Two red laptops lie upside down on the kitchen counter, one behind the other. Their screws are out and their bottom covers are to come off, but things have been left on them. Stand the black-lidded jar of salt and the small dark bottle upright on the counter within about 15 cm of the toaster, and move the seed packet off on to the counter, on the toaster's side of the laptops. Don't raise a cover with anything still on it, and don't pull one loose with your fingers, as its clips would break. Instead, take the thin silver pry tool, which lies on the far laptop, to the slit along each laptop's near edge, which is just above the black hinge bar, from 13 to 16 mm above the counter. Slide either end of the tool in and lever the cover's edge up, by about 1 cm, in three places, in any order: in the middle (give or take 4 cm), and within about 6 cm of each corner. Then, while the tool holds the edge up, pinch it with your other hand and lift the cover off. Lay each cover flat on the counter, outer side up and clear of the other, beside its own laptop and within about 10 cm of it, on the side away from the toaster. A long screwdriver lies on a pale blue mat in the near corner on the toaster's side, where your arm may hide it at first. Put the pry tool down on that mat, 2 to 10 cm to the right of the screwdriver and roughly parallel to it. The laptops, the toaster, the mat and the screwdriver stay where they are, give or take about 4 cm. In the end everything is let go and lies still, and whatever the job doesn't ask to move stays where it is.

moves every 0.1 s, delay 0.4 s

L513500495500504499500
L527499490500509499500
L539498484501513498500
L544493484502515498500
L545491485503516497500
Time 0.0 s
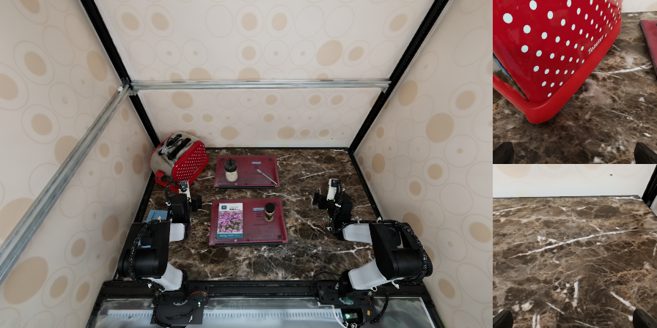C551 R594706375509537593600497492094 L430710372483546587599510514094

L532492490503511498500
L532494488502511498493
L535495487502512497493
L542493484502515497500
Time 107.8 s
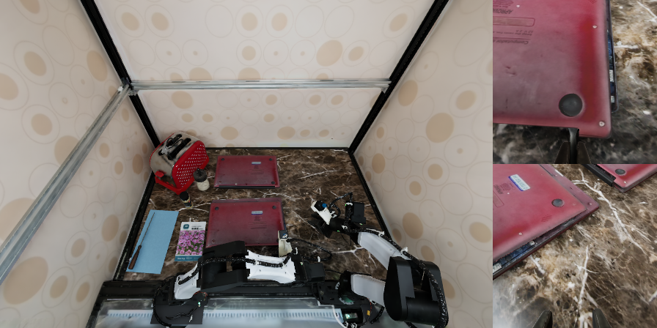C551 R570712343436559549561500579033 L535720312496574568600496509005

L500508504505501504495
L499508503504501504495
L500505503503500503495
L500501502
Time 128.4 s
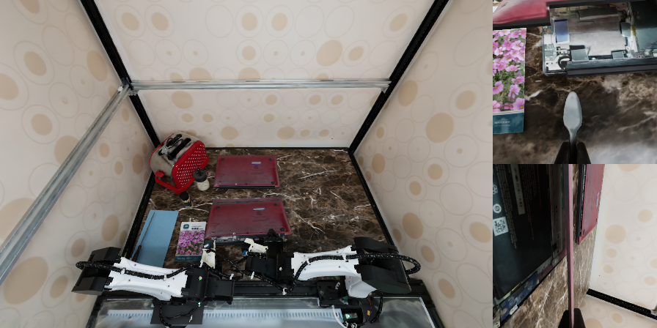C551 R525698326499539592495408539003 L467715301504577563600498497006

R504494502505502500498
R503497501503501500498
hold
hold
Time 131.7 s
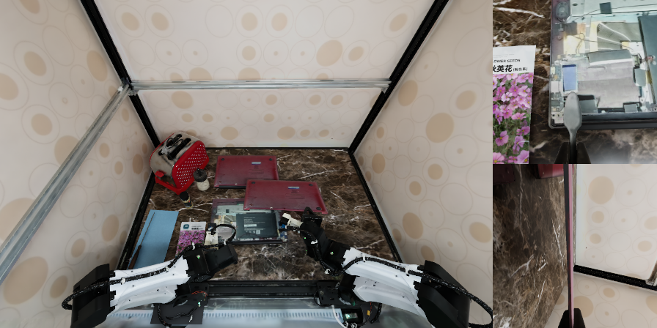C551 R564691346509530595499405530003 L466714316495577564600505501006

R510495508502490503498 L531490533502504492495
R509495508502488503498 L534490537502504492495
R507495508502489503498 L531491534502503492495
R511496506503489502498 L532491538502502492495
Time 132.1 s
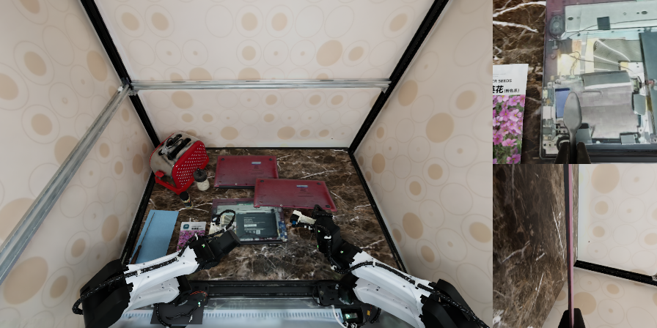C551 R573692349509532594499405532003 L468715323494578562600507502006

R510499504502487502498 L534491539502502491495
R507499503502487502498 L532492537502501492495
R511496501503488502498 L533492539502502492495
R511497500502487502498 L533493541502502492495
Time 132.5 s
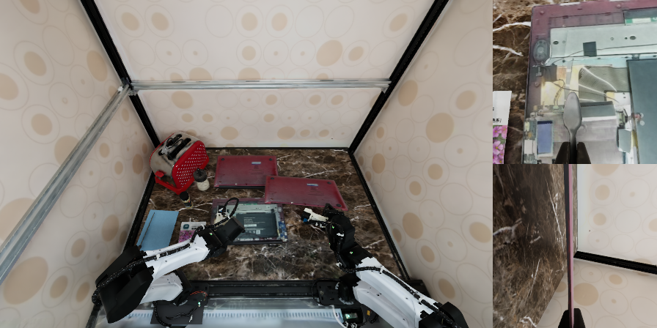C551 R586692350512531594501405531003 L473715333493579561600507501006

R506499499501486502498 L529493538502501492495
R509500498501486501498 L531494540502501492495
R510501497501485501498 L531494541502501493495
R506501498502485501498 L529494537502501493495
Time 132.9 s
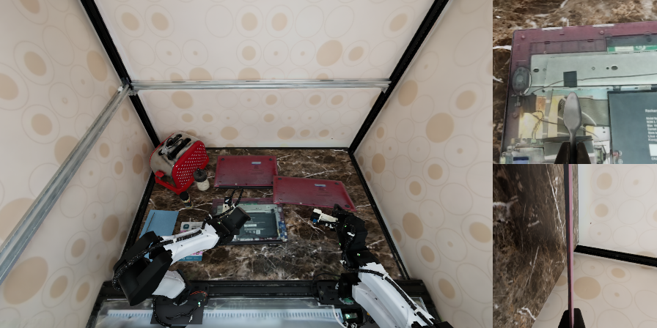C551 R596693350512531594502405531003 L479714343493580560600507502006

R507500497502485501498 L528495538502501493495
R503499499503483501498 L526495535501501493495
R504497500503484501498 L527496536501501494495
R497494502504485500498 L521497526501501494495
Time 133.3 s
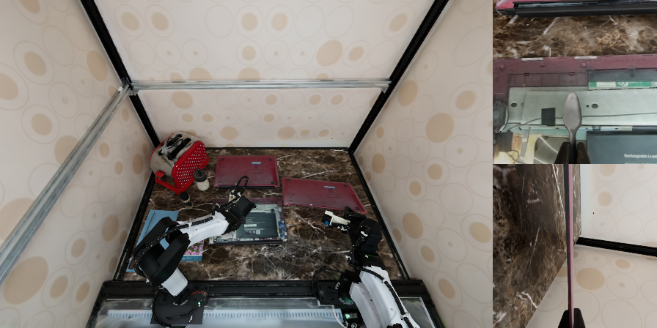C551 R608694347514532594504405532003 L485715354493580560600506503006

R493490504506484499498 L518498520500501495495
R494486506507485499498 L515499517500501496495
R498487505506487499498 L516498520500501495495
R498486505506488498498 L515499519500501495495
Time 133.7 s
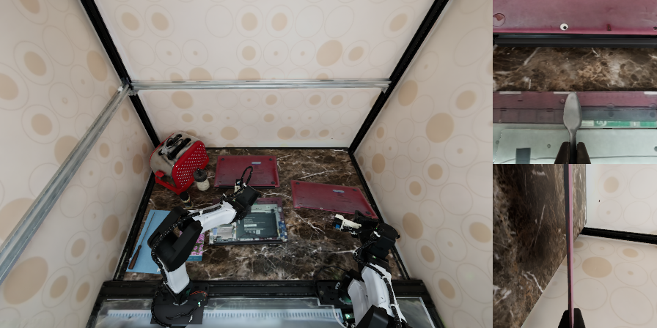C551 R616697344513535593506406534003 L491714364494579561600504504006

R496485506506488498498 L514499516500501496495
R496481507507488498498 L513499515500501496495
R497482508507489498498 L513499514500501496495
R498482508507489498498 L513499514500501496495
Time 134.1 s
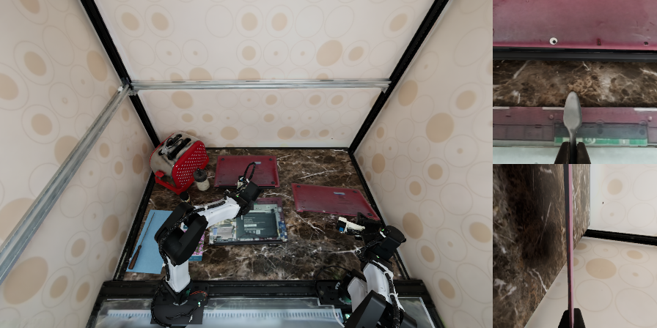C551 R619699343509535593506407535003 L494714368494579561600504505006

R498482508507489498498 L512500513500501495495
R496481508507490498498 L511500511500501495495
R493481508507490498498 L509500508500501495495
R491481509506490499498 L509499508500501496495
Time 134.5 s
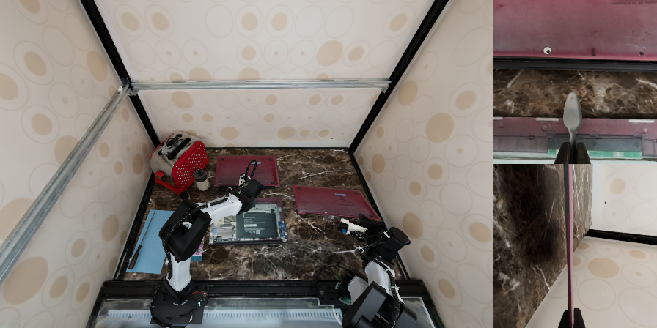C551 R621700342508536593505407535003 L495714371494580560600504505006

R491483508506490499498 L509499507500501496495
R492483508506490499498 L510499507500502495495
R491484508506491499498 L508500506500501496495
R492486507505492499498 L506500504501501497495
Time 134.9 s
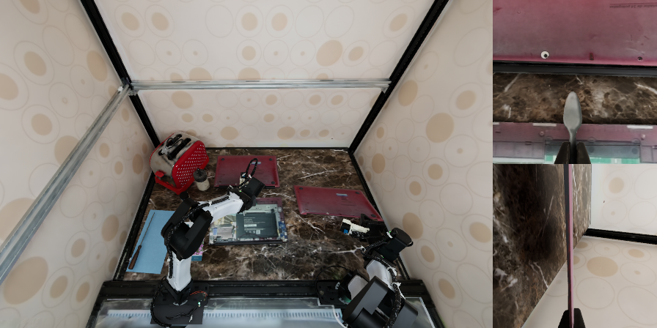C551 R622699342508535593505406534003 L496714372494580560600504505006

R492490505504493500498 L505498504
R494495502502495501498 L503498503
R495499501501496501498 L502498502
R497501500
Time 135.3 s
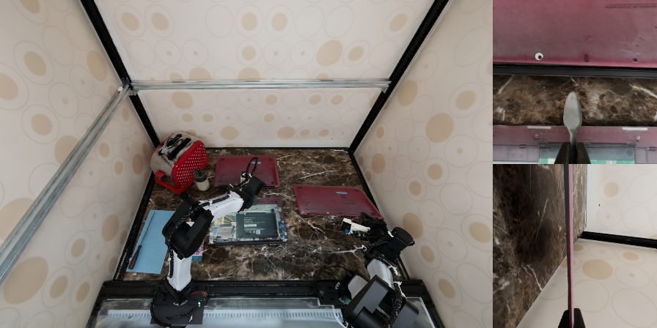C551 R622698343506533594503406533003 L497714373496580559600502505006

hold
hold
R501501499
R501501499
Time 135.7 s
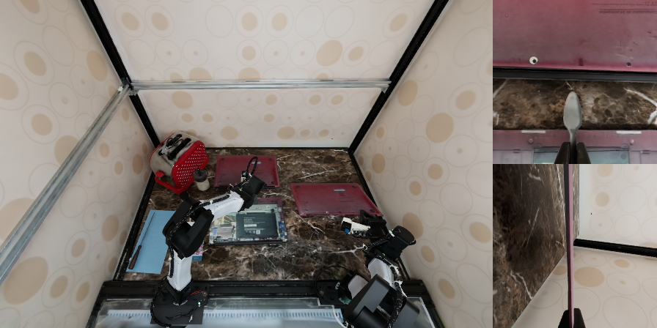C551 R620695344500529596501404529003 L498714374498580560600500504006

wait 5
R501509499 L500501500499500500495
R501516499498501500498 L501503501498500500495
R500524499 L501504502
R499529498 L502505502496500500495
R498528498498501500498 L501507501495500500495
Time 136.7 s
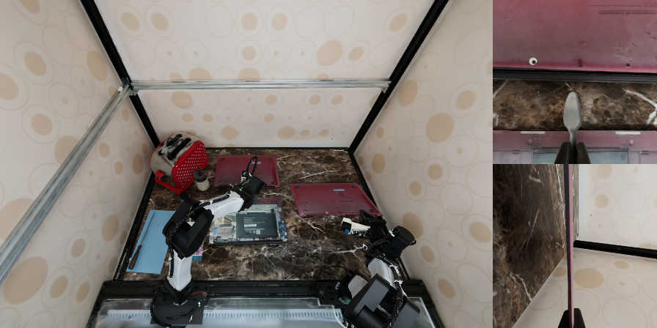C551 R620695344499529596501404529003 L498714374498580560600500504006

R499523499 L501507501495500500495
R500518499498501497514 L500508500495500500495
R500519497495501497509 L500509500494500500495
R499521494490501498511 L500509500494500500495
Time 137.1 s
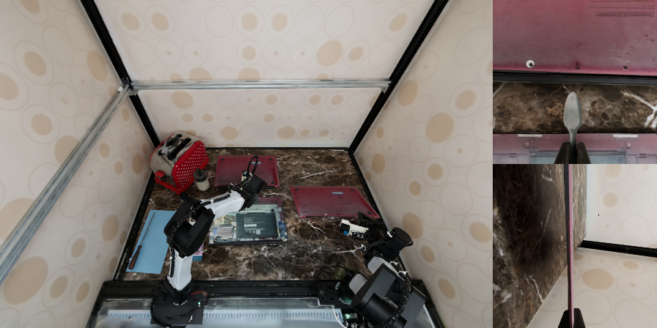C551 R620702344499532595503405532003 L499714375498580560600500504006

R498528492484501499500 L500508500494500500495
R497533491480501501507 L500508499494500500495
R496532491480500501505 L500508499495500500495
R496528491483500502500 L499508498495500500495
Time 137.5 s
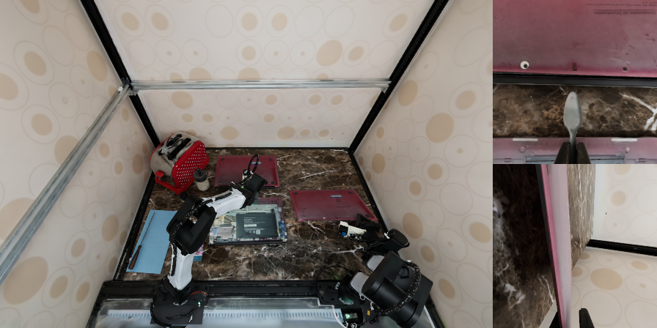C551 R621706344501533594502406533013 L500715376498582558600500504006

R495528490484500502500 L499508498495499501495
R495526491485500502500 L499507498495499501495
R494525492485500502500 L500506499496500500495
R494523493487500502500 L499506498496500500495
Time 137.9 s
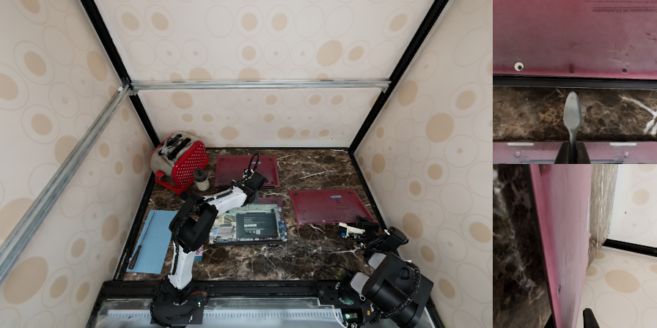C551 R622711343502545589501411545019 L500716377498583556600500503006

R494522493486500502500 L498507498496499500495
R495522492486499503500 L498507498496499500495
R495522492485499503500 L499507499496499500495
R494521492487499503500 L499506498496499500495
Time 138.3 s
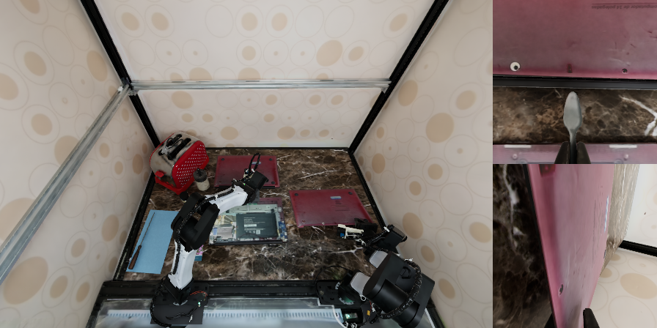C551 R622715342502554584501416554019 L501717377498584554600500503006

R493518492489499502500 L499505498496499500495
R493515492492499502500 L498505498497499500495
R494513493493499502500 L498505498497499500495
R494512494494499502500 L498505498497499500495
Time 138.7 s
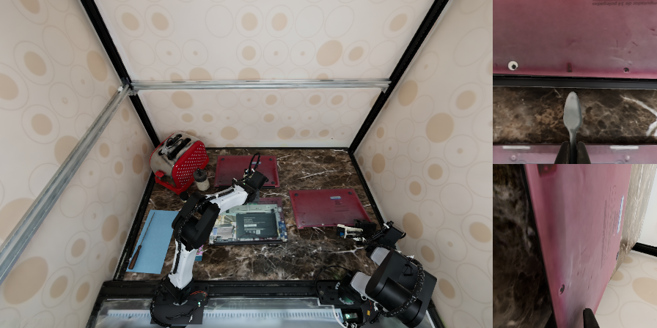C551 R622718342502561579502421561019 L501718378498585553600500503006

R494511494495499502500 L498504498
R495509495496499502500 L499502498
R496506497497499501500
R497504498
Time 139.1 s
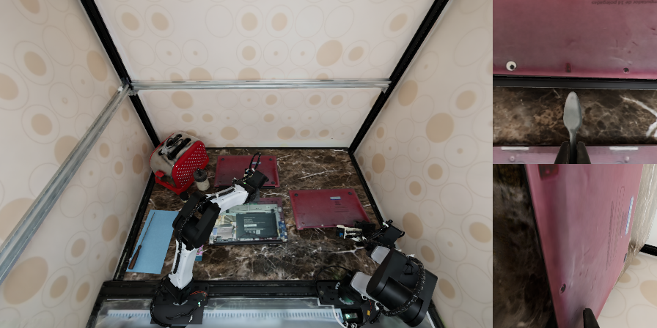C551 R622720342502564577502423564019 L501718378498585552600501503006

R498502499
hold
hold
hold
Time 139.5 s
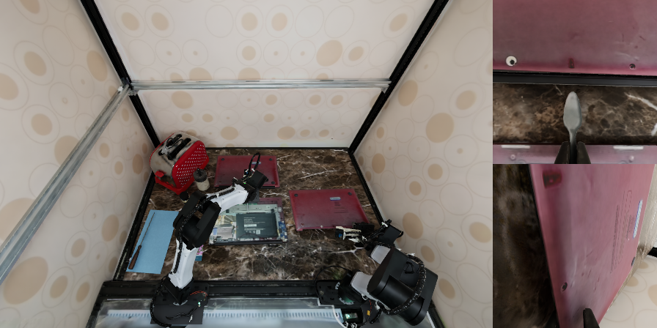C551 R621722341501567575503425567019 L500719377497586550600501504006

R500500496499502500500 L500501503
R500499492498503500500 L500501505
R500498489497505500500 L499502507
R500498486497506500500 L498504508
R500494485496506501500 L498504506
R498492484496506502500 L499505505
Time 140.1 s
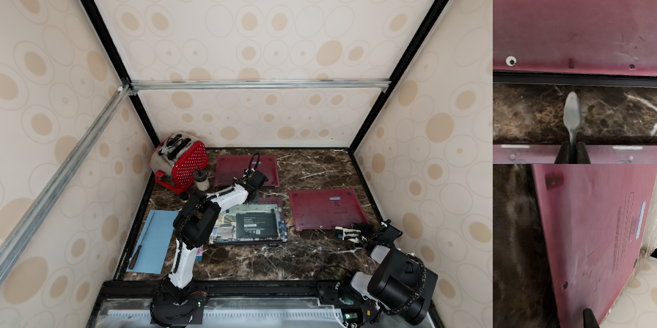C551 R620722340500568573503427568019 L501719377497586550600501504006

R496484486496505503500 L500504503
R496479490496504503500 L501504503
R497478492497504503500 L502503503
R497488492496503503500 L501502503
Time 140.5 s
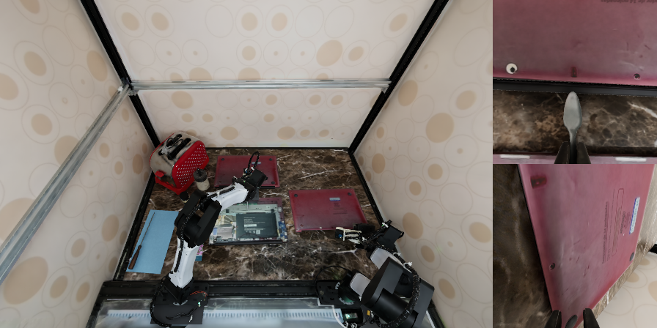C551 R620719338504568573503427568019 L500720379497587550600500506006

R495493491496503504500 L501501503
R496494492496502504500 L501501503
R497490495498502502500 L501501503
R499488496 L501501502
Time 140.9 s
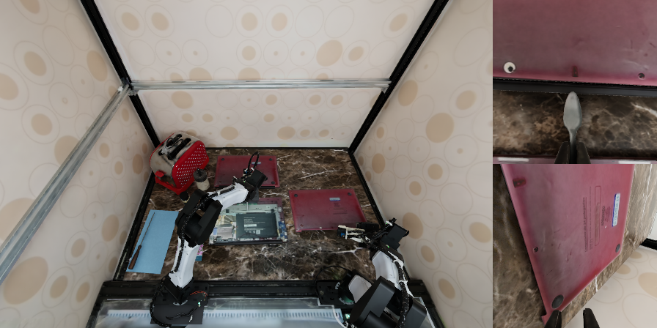C551 R620711337506568573504427568019 L500721379497587549600501506006

R499490496 L501501502
R499490496
R499490497
R500490498
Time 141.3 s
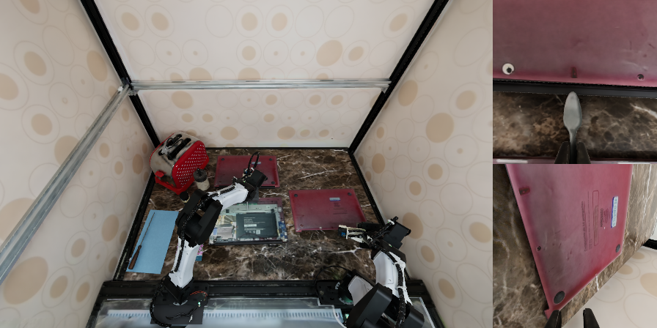C551 R619709335504570571506429570019 L500721380497587550600500505006

R500493498
R500496498 L499501499
R501497498 L499501499
R501497499 L499501499
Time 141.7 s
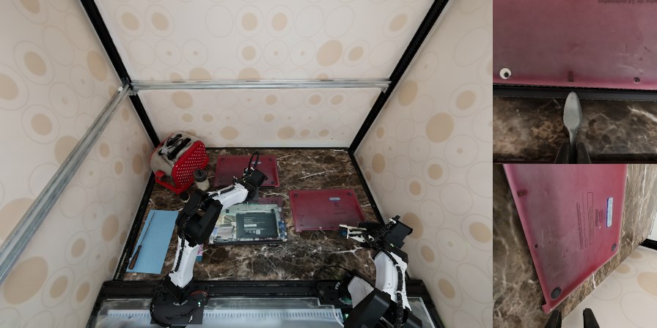C551 R618706335504571571506429570019 L500721380498586551600500504006

R502496499 L499501499
R502496499 L499501499
R502496500 L499501499
R502498500
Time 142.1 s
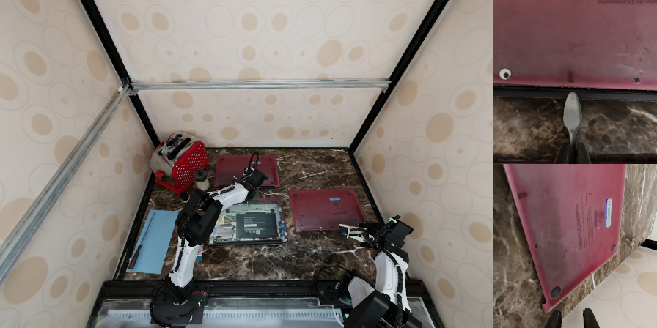C551 R618706334504571570506430571019 L500721380498586551600500504006

L499501499
L499501499
hold
hold
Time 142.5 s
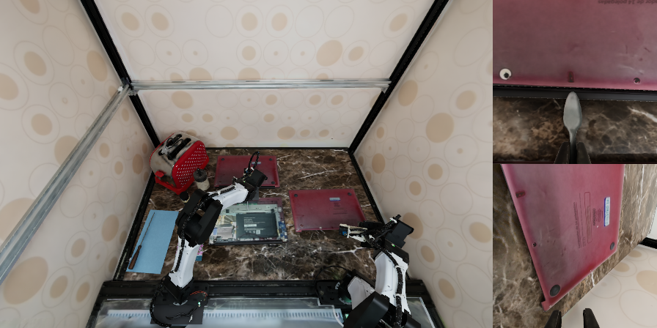C551 R618705334505571570507429570019 L500721380498586551600500504006

hold
L499502500
L499504501
L499503503
L500502505
L500501506
L500500508
L500499510
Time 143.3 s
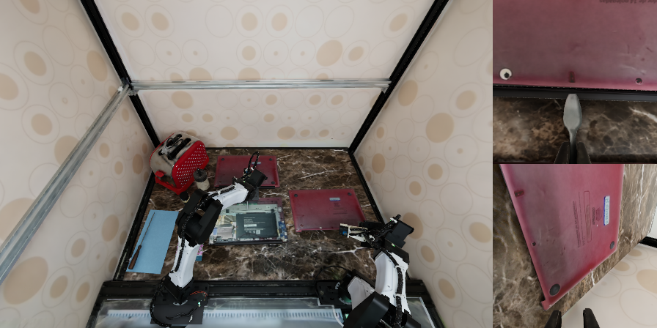C551 R618705334505571570507429570019 L500722380497586550600500504006

L500499511
L499497509500506504495
L498496507500512509495
L497495506500517513495
L497494506500520516495
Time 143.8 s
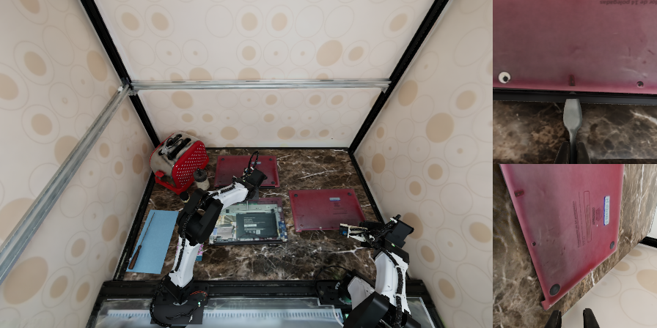C551 R618705334505571570507429570019 L500722381497587550600501504006

L497493507501521517495
L496492507501521518495
L496492507501522518495
L496492508501522518495
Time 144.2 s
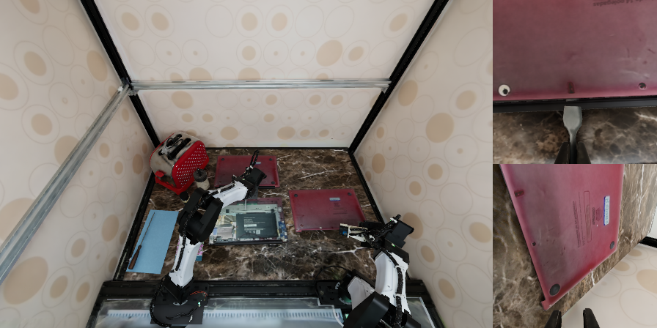C551 R618705334505571570507429570019 L499722383496587549599508494006

L496491508502522519495
L496491508502522519495
L496491508502521519495
L496491508502521519495
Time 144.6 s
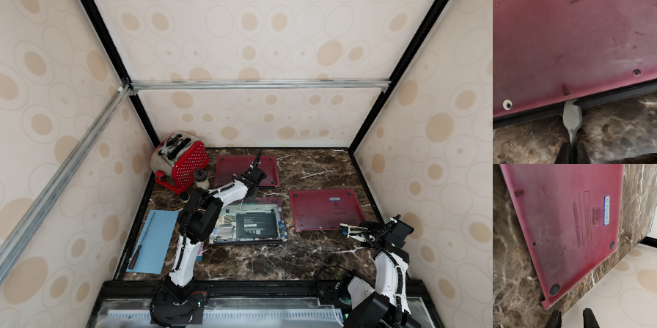C551 R618705334505571570507429570019 L498721383494587549594522473006

L496490508502522519495
L495490508502522519495
L497491507502516515495
L498492506502510510495
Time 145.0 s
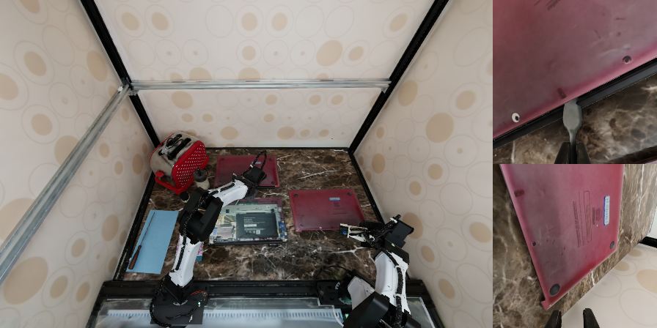C551 R618705334505571570507429570019 L497721384491586551581536454006

L499493505502505506495
L500493505502503503495
L500493504502502502495
L500494504502501502495
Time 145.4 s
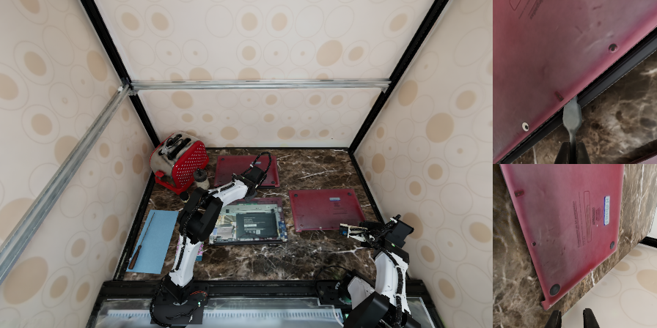C551 R618705334505571570507429570019 L496720385488584553565546440006

L500494504
L500494504
L500494504
L500494504
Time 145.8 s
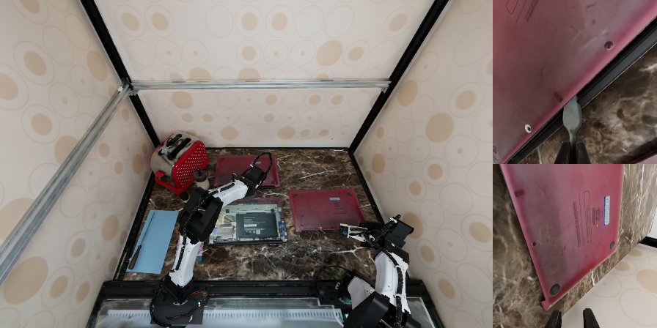C551 R618705334505571570507429570019 L496720385488584553562548438006

L501495504
L501495503503499499495
L500495503503499499495
L500495503503499499495
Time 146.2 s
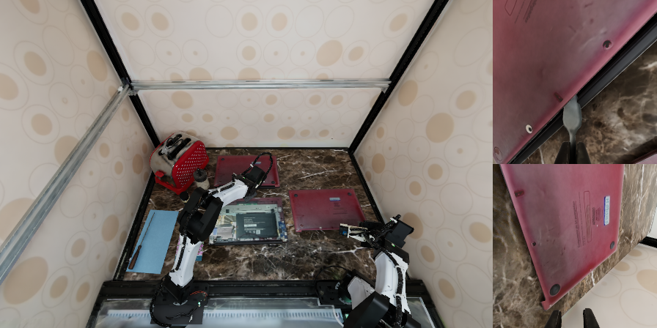C551 R618705334505571570507429570019 L495719385487584553560549437006

L501495503503499499495
L500495503
L500495503
L500496503
L500496503
L501496503
L501496503
L500496503
L500496503
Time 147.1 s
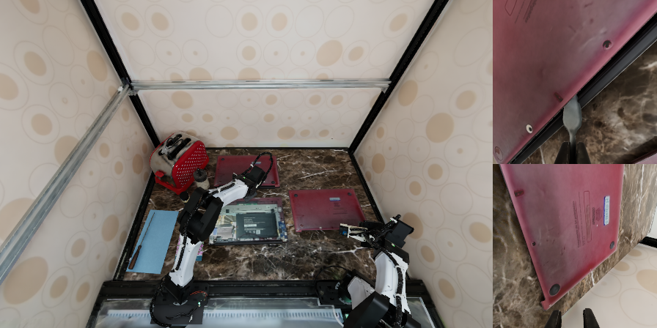C551 R618705334505571570507429570019 L495719385487584553560549437006

L501495503
L501494503
L501493503
L501492503
L501492503
L501492503
L501492503
L501492503
L501492503
L501492503
L501493503
L501493503
L501494503
L501496502
L501497502
